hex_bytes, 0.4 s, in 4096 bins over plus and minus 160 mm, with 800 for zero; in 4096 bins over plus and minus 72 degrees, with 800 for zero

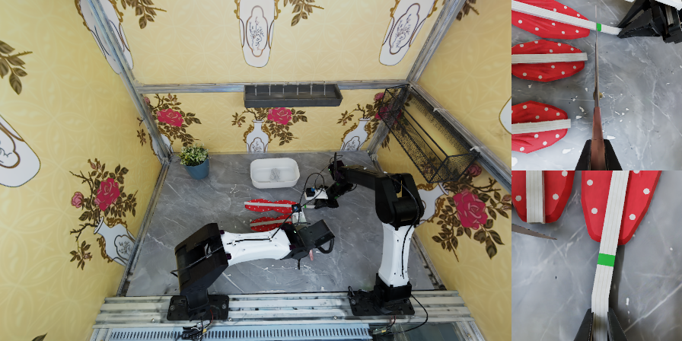R 263 836 513, -48 87 -5, -9 1 100, 11. L 166 737 334, 28 78 56, 94 -33 -1, 9. Camera 851, -1 75 66, 100 2 0

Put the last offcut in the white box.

88B80B7257FC6E17FEFFF7DB8068A8800800800FFF
